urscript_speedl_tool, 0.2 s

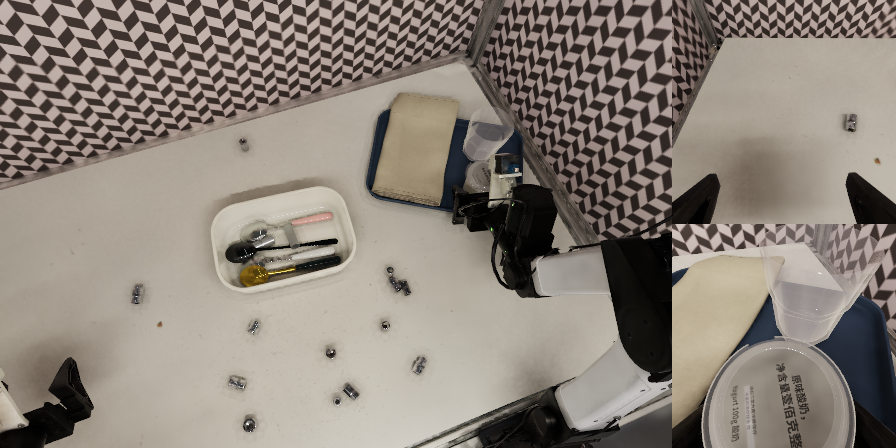R 287 734 394, -11 49 87, 99 1 12, 89. L -421 653 41, -30 48 82, 94 0 34, 90. Camera 766, 1 92 40, 100 -1 0

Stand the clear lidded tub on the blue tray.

speedl(in_tool([0.046, -0.002, -0.081, 0.00, -0.02, 0.00]), a=5) # right
rq_move(1) # right
speedl(in_tool([0.000, 0.000, 0.000, 0.00, 0.00, 0.00]), a=5) # left
rq_move(1) # left
